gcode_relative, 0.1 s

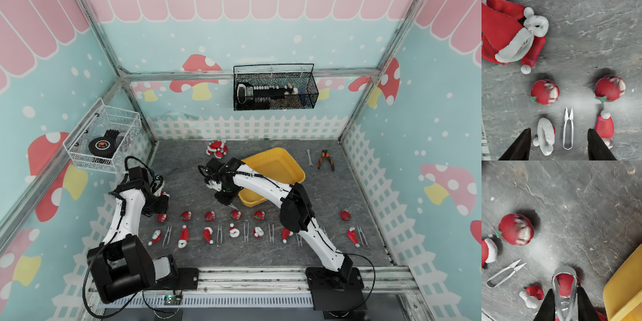R 285 105 93, 0 13 -99, 82 -57 -7, 19. L 237 375 122, 20 1 -98, 0 -100 -1, 50. Camera -121 42 884, 63 0 -78, -1 -100 0

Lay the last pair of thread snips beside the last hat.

T1 G91 G1 X-8.1 Y10.3 Z-2.8 A0.7 B0.4 C-4.0 S14.2
T2 G91 G1 X0.0 Y0.0 Z0.0 A0.0 B0.0 C0.0 S50.5
